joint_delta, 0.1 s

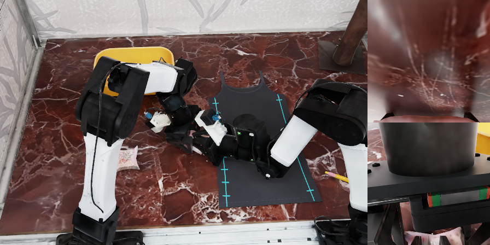R joints 51 118 36 61 -6 -3, 277 65 34, 50 79 -35, 85 -53 0, 19. L joints -29 115 74 -47 22 -97, 288 72 14, -15 -34 -93, 92 -40 0, 63. Camera -315 130 883, 61 -3 -79, -5 -100 0

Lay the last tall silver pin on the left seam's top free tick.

R502500503498512510501 L500500500500500500478
